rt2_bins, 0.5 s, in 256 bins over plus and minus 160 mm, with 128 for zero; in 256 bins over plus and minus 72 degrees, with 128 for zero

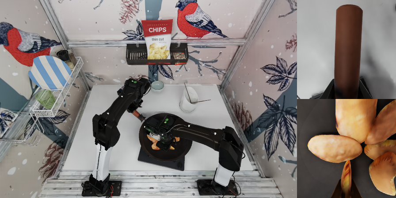R 192 -40 107, 7 -7 -100, 85 -52 9, 9. L 391 162 182, 20 29 -94, 80 -60 -2, 31. Camera -119 51 884, 64 0 -77, -1 -100 -1

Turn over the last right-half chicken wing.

0 131 127 134 157 165 122 248 128 128 128 128 128 128 185
